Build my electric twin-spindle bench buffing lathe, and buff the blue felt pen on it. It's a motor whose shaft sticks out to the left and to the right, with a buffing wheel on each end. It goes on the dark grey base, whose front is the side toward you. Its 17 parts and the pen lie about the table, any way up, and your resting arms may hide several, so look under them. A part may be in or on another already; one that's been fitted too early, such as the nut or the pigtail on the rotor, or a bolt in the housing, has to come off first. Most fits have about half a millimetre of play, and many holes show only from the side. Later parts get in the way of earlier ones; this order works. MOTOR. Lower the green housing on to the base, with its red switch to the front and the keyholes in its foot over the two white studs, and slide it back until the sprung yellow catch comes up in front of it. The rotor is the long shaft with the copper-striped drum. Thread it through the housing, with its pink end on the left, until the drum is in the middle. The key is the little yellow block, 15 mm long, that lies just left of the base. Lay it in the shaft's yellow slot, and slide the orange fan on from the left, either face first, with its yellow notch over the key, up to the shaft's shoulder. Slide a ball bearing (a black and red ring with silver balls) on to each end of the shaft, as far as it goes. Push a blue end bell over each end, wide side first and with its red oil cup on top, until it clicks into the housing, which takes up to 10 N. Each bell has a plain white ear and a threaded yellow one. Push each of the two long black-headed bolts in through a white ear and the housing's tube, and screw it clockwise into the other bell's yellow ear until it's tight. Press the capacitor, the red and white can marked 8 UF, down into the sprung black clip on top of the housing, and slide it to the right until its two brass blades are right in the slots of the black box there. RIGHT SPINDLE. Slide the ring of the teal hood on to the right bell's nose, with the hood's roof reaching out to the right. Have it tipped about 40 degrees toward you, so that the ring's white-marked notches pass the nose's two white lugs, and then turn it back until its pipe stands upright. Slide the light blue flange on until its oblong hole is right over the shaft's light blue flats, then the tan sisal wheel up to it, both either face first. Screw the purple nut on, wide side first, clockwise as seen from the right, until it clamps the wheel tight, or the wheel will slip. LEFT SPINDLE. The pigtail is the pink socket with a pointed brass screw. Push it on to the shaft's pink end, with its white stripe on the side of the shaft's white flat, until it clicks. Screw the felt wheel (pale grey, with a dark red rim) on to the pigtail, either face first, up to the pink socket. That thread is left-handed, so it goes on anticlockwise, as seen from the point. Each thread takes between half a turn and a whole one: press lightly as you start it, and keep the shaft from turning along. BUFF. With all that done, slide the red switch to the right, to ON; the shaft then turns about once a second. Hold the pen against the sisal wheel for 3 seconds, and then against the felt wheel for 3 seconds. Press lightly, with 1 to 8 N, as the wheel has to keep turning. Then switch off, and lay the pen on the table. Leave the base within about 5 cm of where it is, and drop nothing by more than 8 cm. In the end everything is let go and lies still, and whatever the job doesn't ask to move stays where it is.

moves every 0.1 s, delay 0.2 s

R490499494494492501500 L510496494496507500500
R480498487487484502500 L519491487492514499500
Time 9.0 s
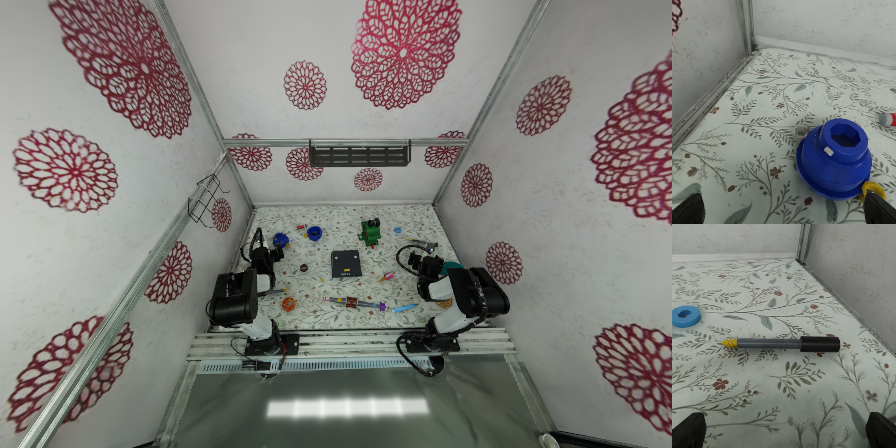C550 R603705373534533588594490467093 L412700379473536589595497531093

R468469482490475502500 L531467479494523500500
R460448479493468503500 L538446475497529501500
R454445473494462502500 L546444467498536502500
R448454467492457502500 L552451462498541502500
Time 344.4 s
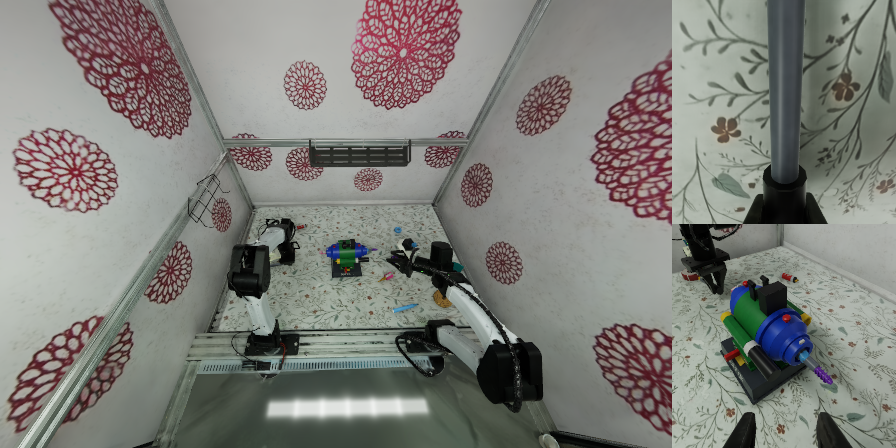C550 R550675351422535551555501584035 L440715366500600502482498598020

L495506492497498504490
L496504494498499503490
L498502497
L499501498
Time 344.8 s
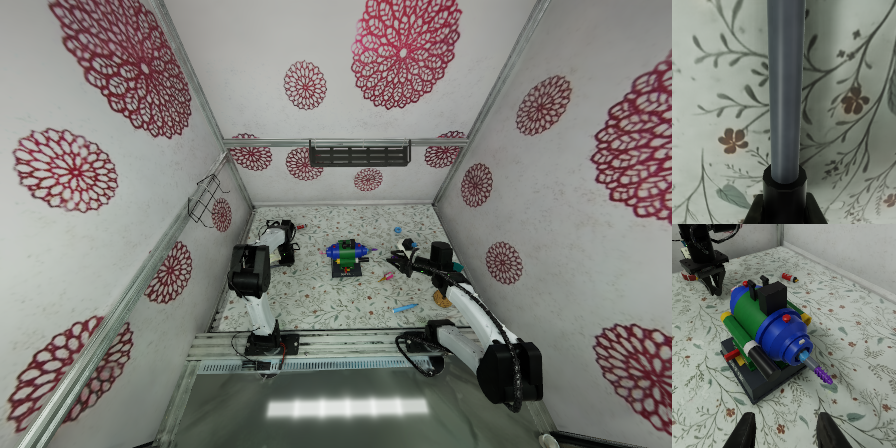C550 R550675351422535551555501584035 L438716364496600500480499598020

hold
hold
hold
L501502500
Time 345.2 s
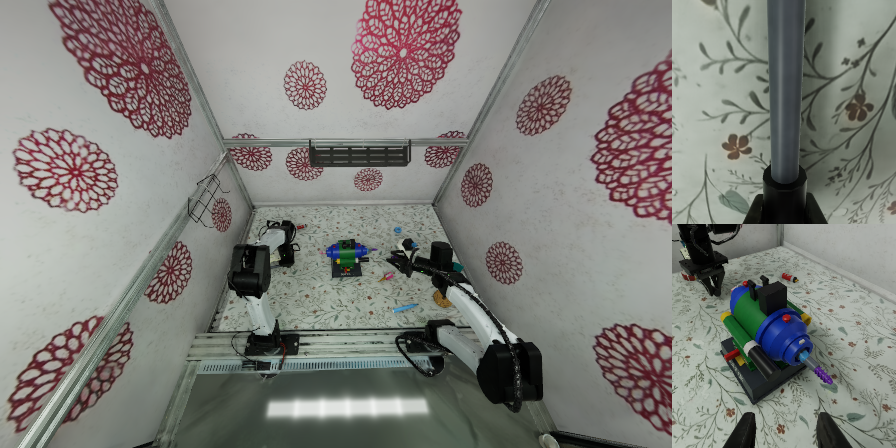C550 R550675351422535551555501584035 L438717363495600500480499598020

L501505501
L500507501
L499508501
L499508501
L499508501
L499506502
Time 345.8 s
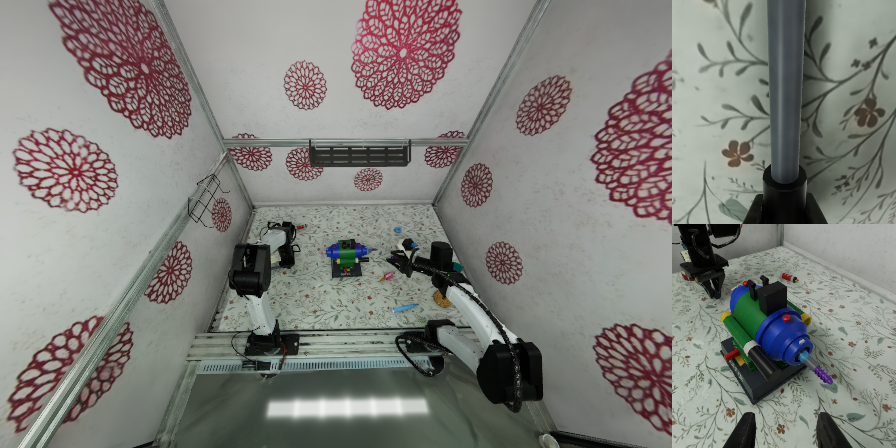C550 R550675351422535551555501584035 L438719363495600499480500598020

L499503503
L499501503
L499500503
L499500503
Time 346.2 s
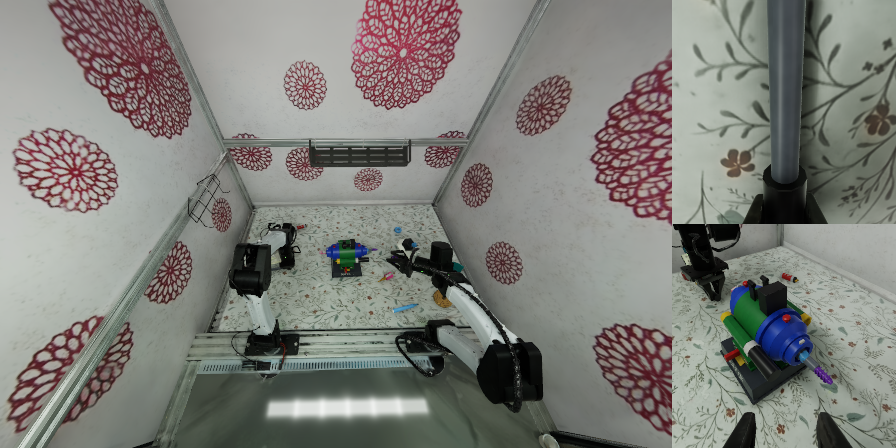C550 R550675351422535551555501584035 L438720362495600499480500598020

L499500503
L500500503
L500500503
L500500503
hold
L500500501500500500520
L500500501500500500520
L500500501500500499517
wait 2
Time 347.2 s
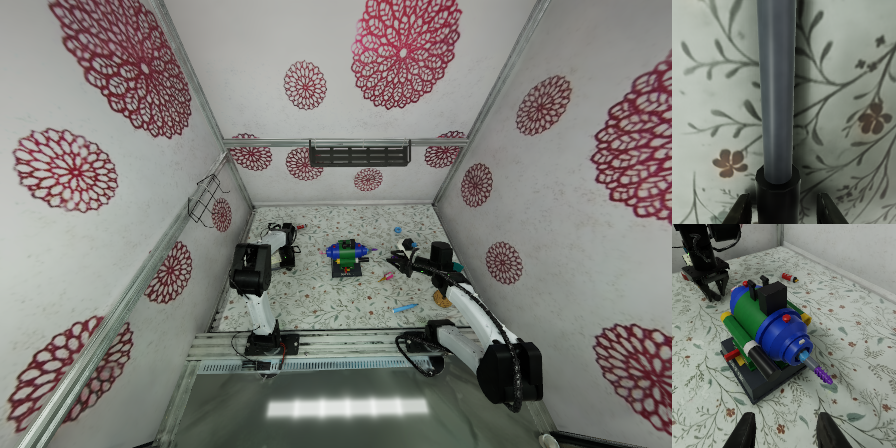C550 R550675351422535551555501584035 L438721363495600500480499598039

hold
L500499498499499500500
L500498496498499500500
L502490496498501500500
L504482495498504499500
L504475498500509498500
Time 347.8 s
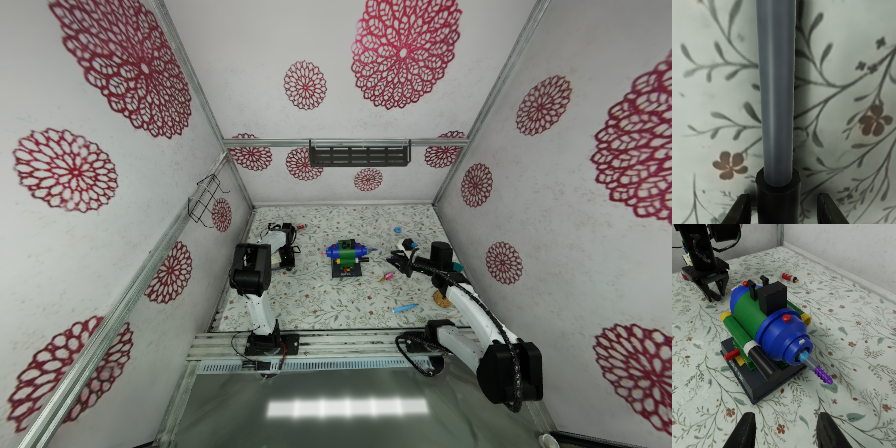C550 R550675351422535551555501584035 L438721363495600499480500598039

L504471500501514496500
L504472499501523494500
L502474498502530492500
L500478497501536490500
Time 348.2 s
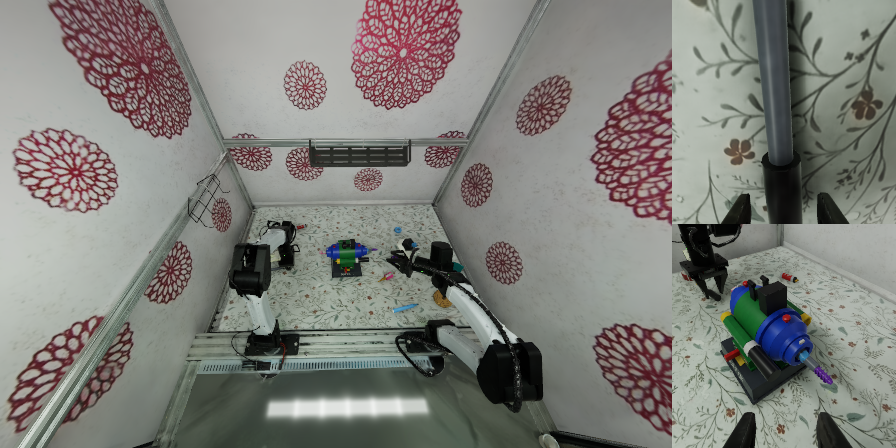C550 R550675351422535551555501584035 L439716363497600498491502600039

L499479496501541489500
L499479498503544489500
L500479499504546488500
L501479499505546488500
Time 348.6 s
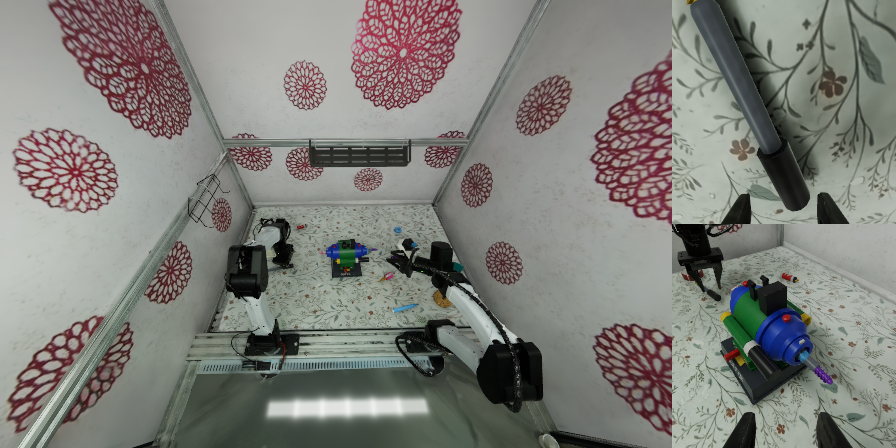C550 R550675351422535551555501584035 L437713362506600496526502597039

L502479501507547487500
L502483500509546487500
L502486498510546487500
L502488498511546487500
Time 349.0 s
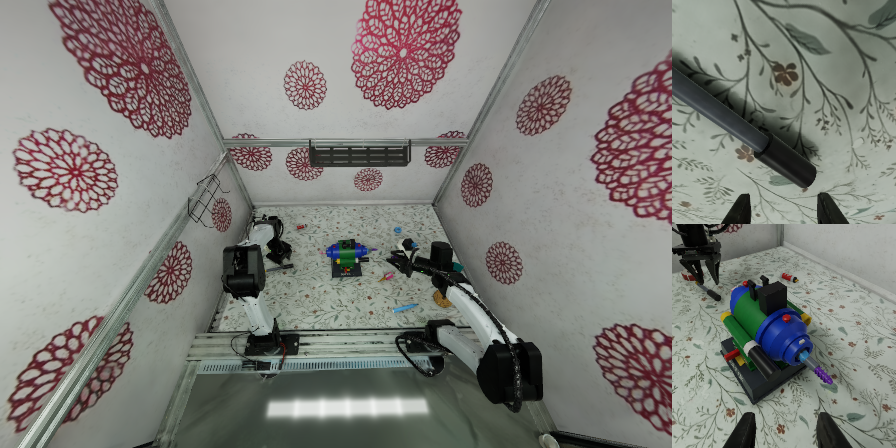C550 R550675351422535551555501584035 L435709362516599496564493577039

L502488499513546487500
L502488501515546486500
L502489502516545486500
L502490503518544487500
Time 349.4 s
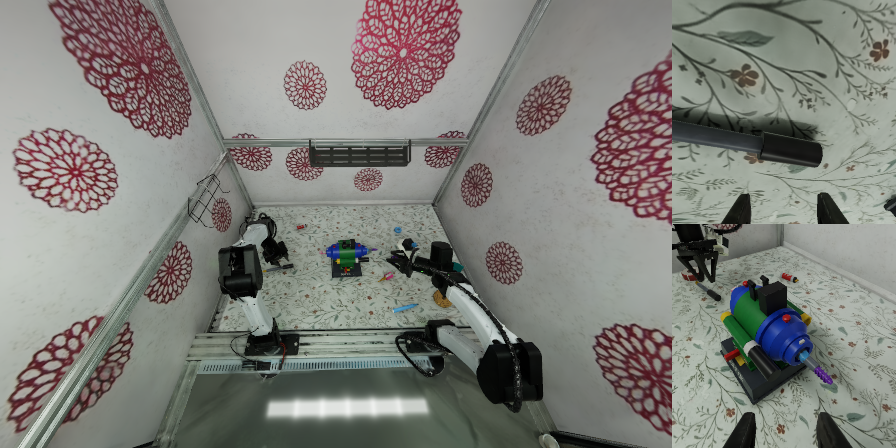C550 R550675351422535551555501584035 L434708361526596496588478543039

L502492503519544487500
L503494503521544487500
L503495502522543487500
L503496502524542487500
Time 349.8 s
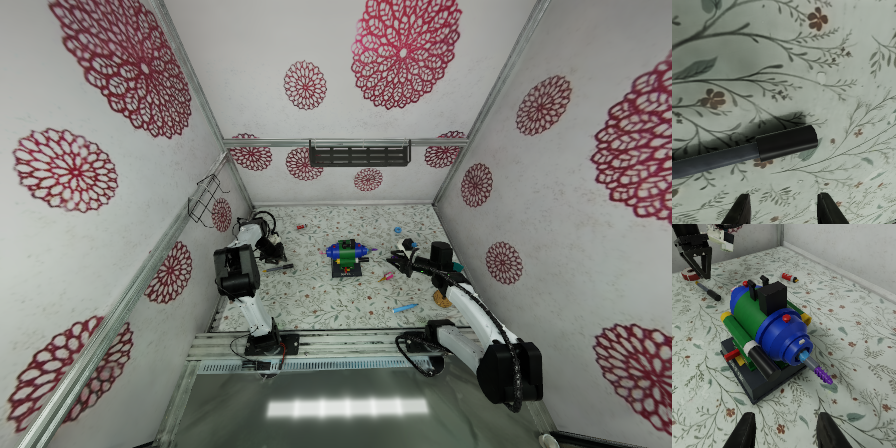C550 R550675351422535551555501584035 L432706361536593498593464501039

L503497501524542487500
L504499501525541488500
L504501501526540488500
L505503500528539489500
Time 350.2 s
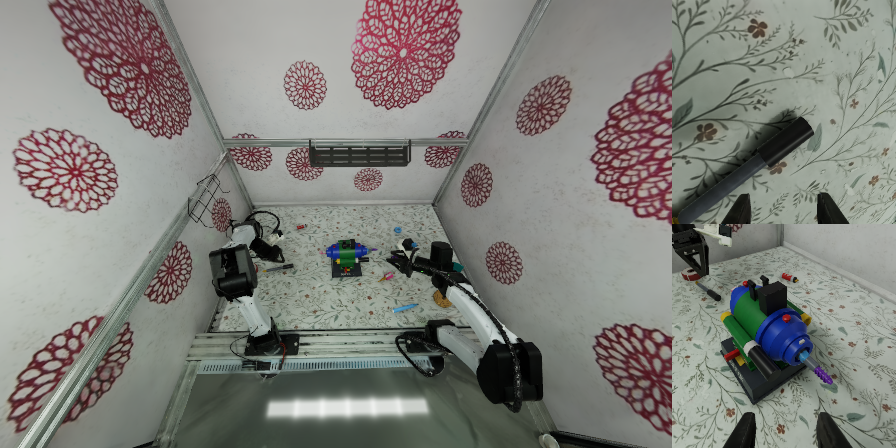C550 R550675351422535551555501584035 L430705362544590503582461458039

L505504501530539489500
L505505501532538490500
L505505503533537490500
L504505502532534490500
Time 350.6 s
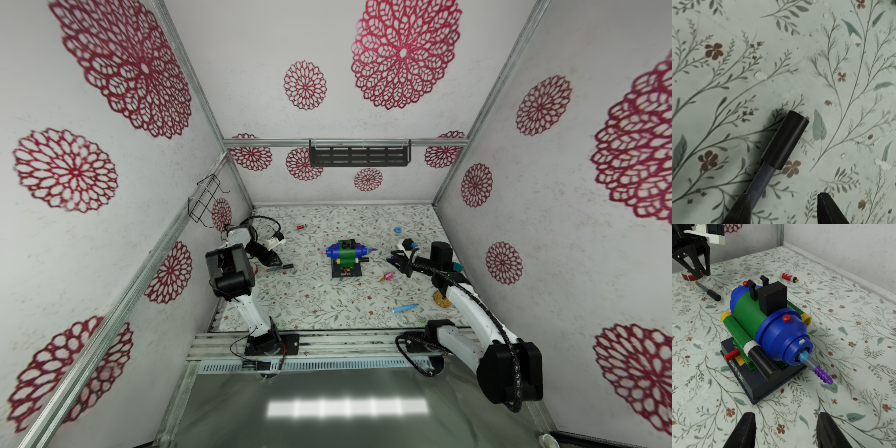C550 R550675351422535551555501584035 L428707361553585506557470424039

L504505502531531490500
L504505502525524491500
L504504502520518492500
L506501503513512493500
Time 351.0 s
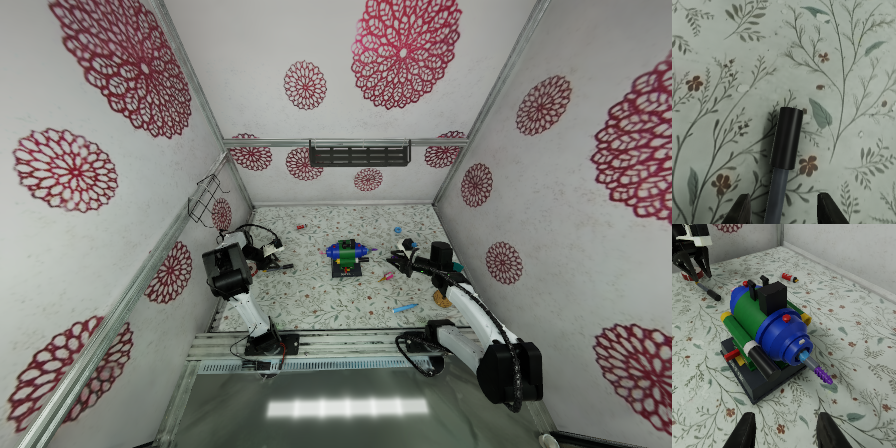C550 R550675351422535551555501584035 L427710360560579510530490405039

L508499502509507494500
L508497502506504495500
L508496502504501495500
L508496501503500495500
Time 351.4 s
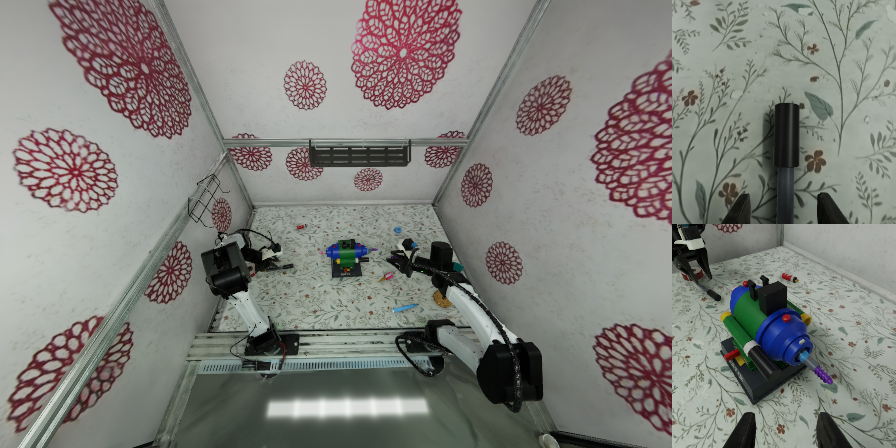C550 R550675351422535551555501584035 L426711361562578511520498402039

L508496501502500495500
L506496501502500495500
L504497501501500497500
L503498500
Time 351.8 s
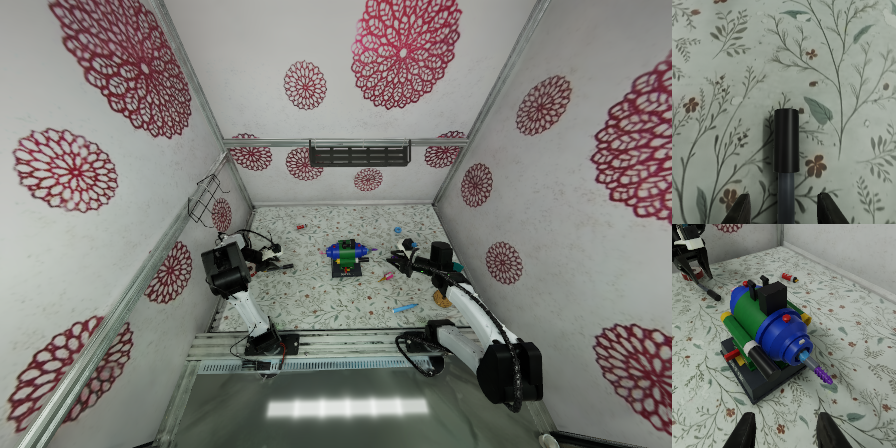C550 R550675351422535551555501584035 L428710361564575513520499402039

hold
hold
hold
hold
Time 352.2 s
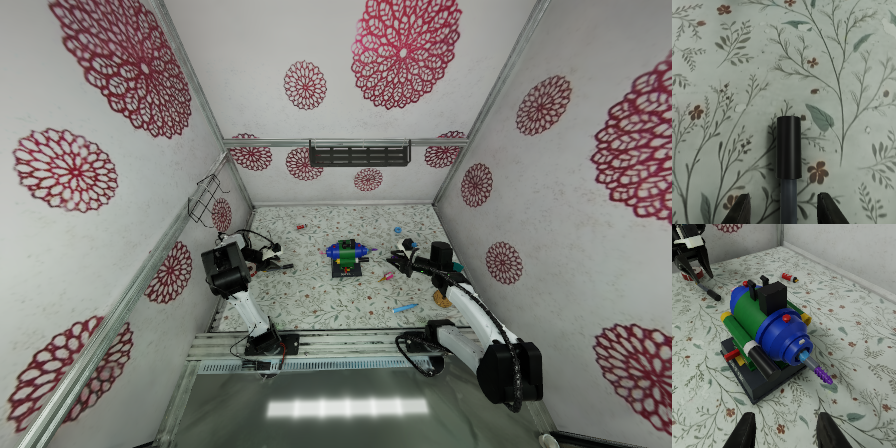C550 R550675351422535551555501584035 L428710361566574513520500402039

R513512503500496488500
R525523506500492477500
R542528517495490468500
R554529522491490464500
R559532522487489462500
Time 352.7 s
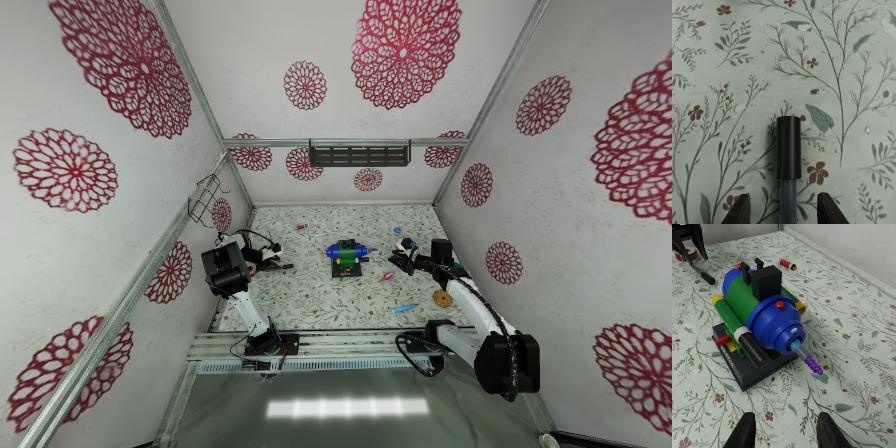C550 R555679356426548548551493586035 L428710361566574513520500402039

R562534517485488460500
R562536513483487460500
R564535511482487459500
R565533511481487459500
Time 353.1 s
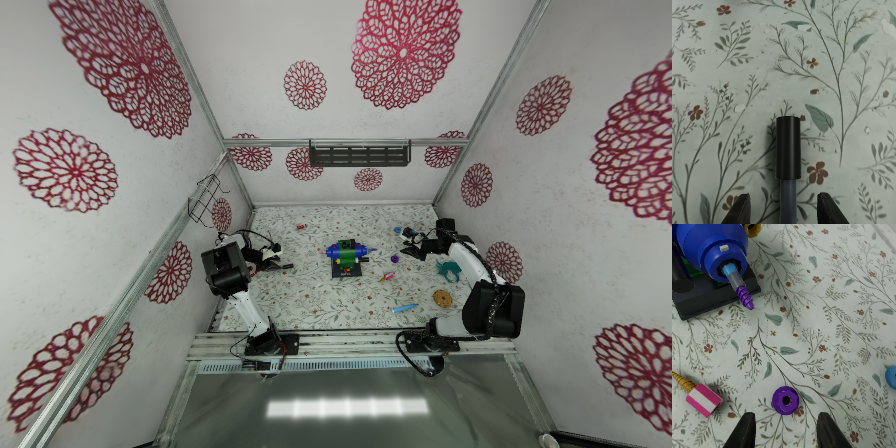C550 R573686370446575538539483590035 L428710361566574513520500402039

R567531511481488459500
R567530512481488458500
R567528512481488458500
R568526513481488458500
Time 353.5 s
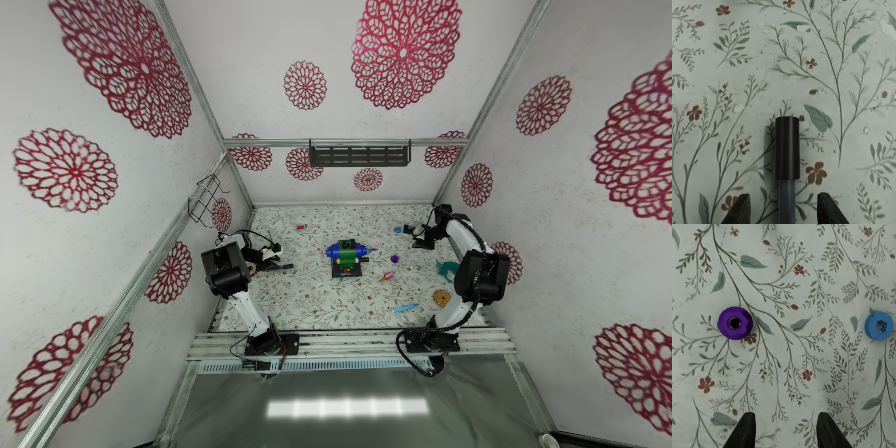C550 R591694382476594524521481596035 L428710361566574513520500402039

R569524514481489458500
R565523514482490461500
R560522514482490464500
R547519508484492471500
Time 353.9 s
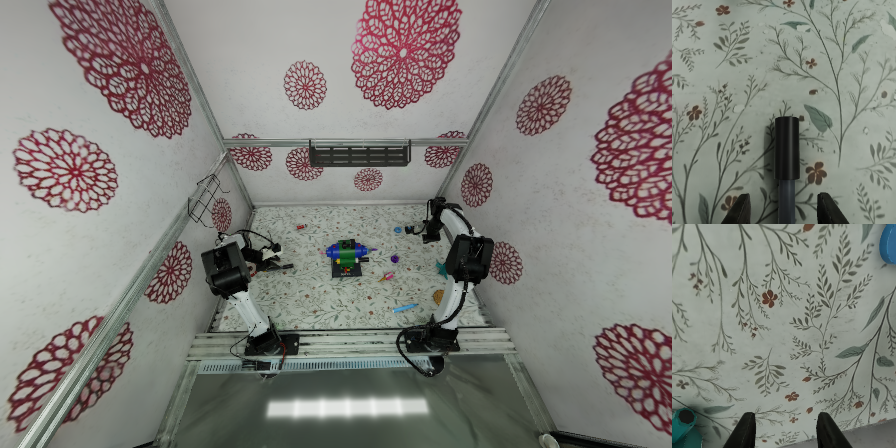C550 R609703393512598514505486599035 L428710361566574513520500402039

R537516504486494477500
R524508495488496484500
R515502492491497490500
R508499489492498493500
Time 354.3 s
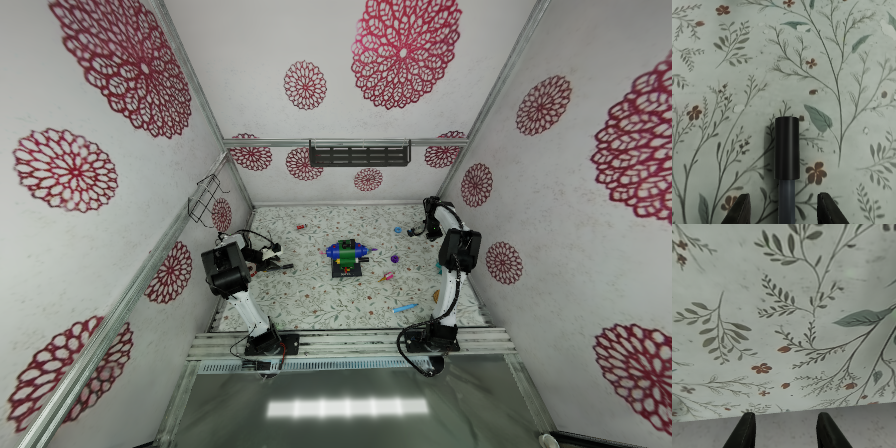C550 R620709399533594507497493600035 L428710361566574513520500402039

R506499489493498495500
R504499489493499496500
R504500489493499497500
R503500490494499498500
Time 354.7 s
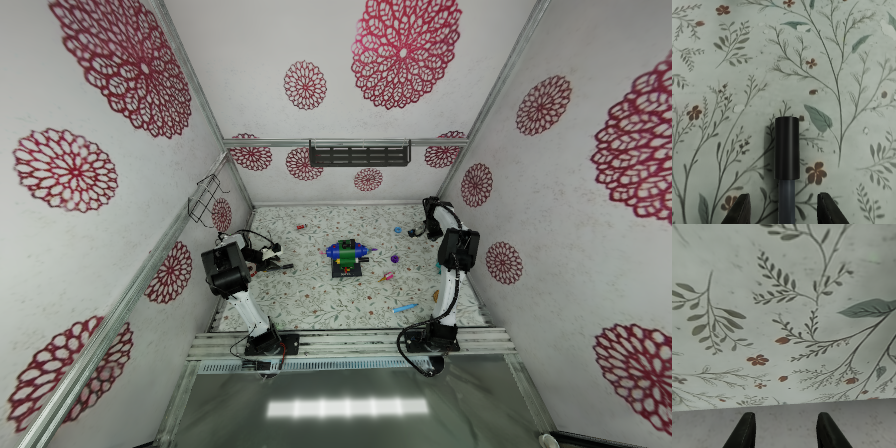C550 R621709399536593506495495600035 L428710361566574513520499402039

R502502492495499499500
R501503494496500499500
R500503496
R500502499
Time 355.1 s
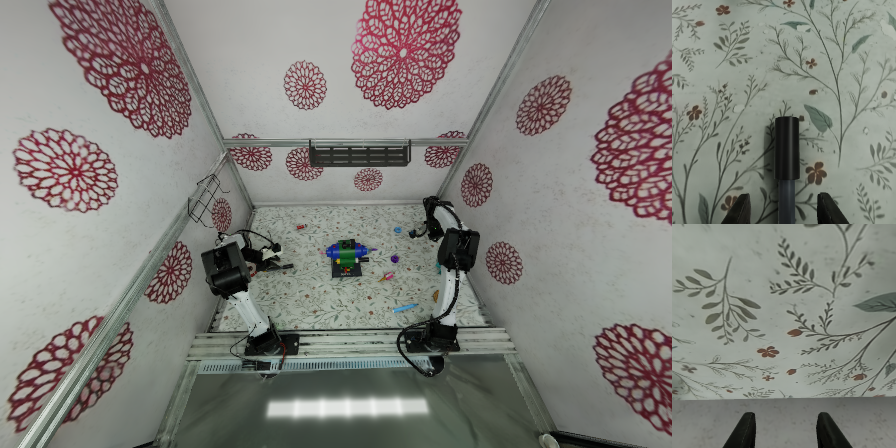C550 R622708397538592503494499600035 L428710361566574513520499402039

hold
hold
hold
hold
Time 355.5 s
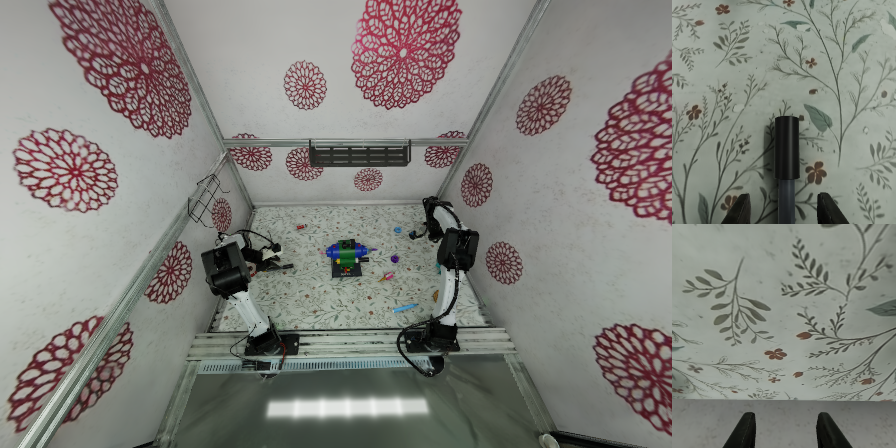C550 R622709397538592501494501600035 L428710361566574513520499402039

hold
R500500495503512503500
R500501490505524505500
R500501485507534507500
R501501482507539508500
R500502480507542510500
R502501480507543510500
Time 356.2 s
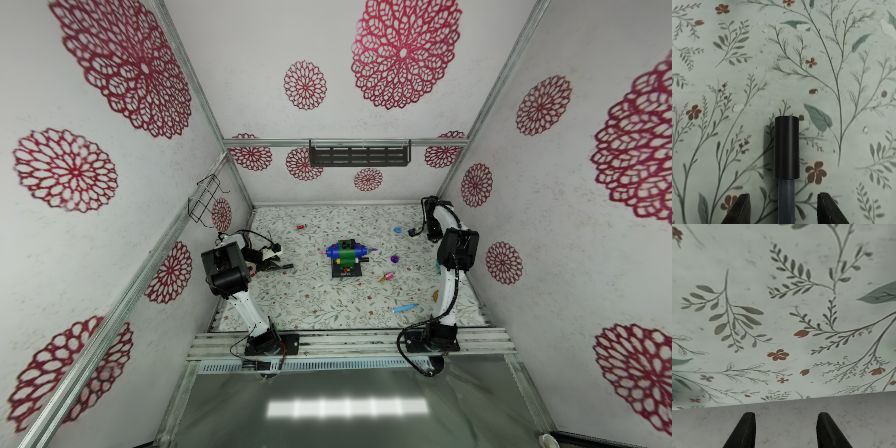C550 R622709395536593498518495598035 L428710361566574513520499402039

R502502479507544510500
R501502480508544510500
R499501480508544511500
R498500480508545511500
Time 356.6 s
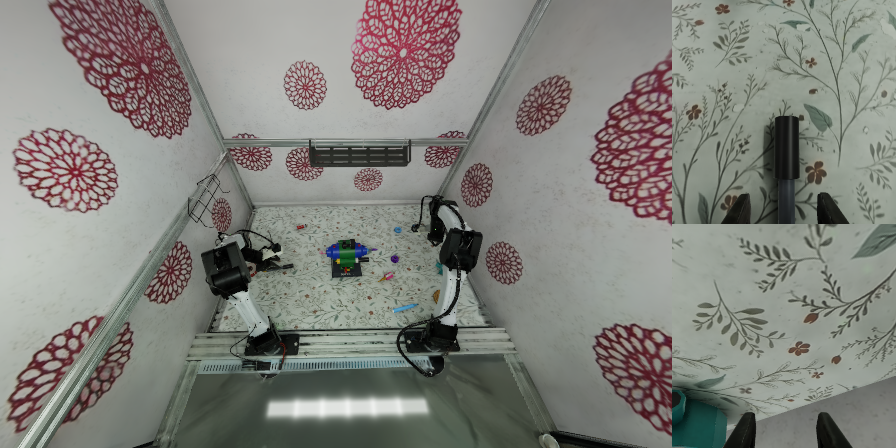C550 R623709390528596492555491583035 L428710361566574513520499402039

R498497478508545511500
R498493479509545511500
R497489480510544510500
R498484483512544509500
